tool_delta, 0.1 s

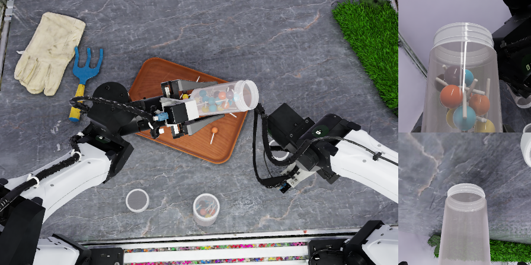R 278 765 252, 43 83 34, -65 2 76, 82. L 32 613 295, 97 -4 22, 21 49 -85, 55. Camera 864, 1 94 35, 100 -1 0

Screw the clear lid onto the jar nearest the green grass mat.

R524530500496532497501 L500500500500500500458
